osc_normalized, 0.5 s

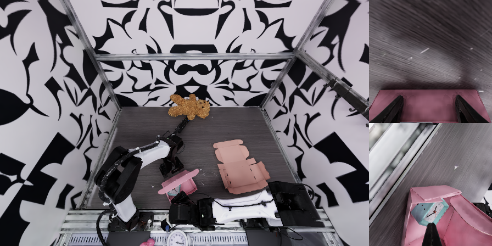R 84 99 68, 47 45 -76, 54 54 65, 0. L 207 117 31, -23 -13 -96, 49 -87 0, 69. Camera -48 65 802, 62 -1 -78, -1 -100 0

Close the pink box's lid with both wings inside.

[0.015, 0.016, -0.073, 0.001, 0.003, -0.004, 1.00, 0.000, 0.000, 0.000, 0.000, 0.000, 0.000, -0.48]
